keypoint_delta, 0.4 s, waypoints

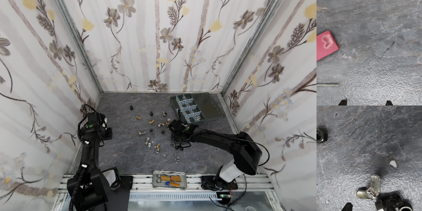R 133 810 372, -10 94 32, 99 13 -8, 31. L -308 747 366, -6 93 37, 98 -1 18, 40. Camera 884, 1 77 63, 100 -2 0

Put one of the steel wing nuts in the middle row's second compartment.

R485554525537516476528501474 L500500500504500501495500499
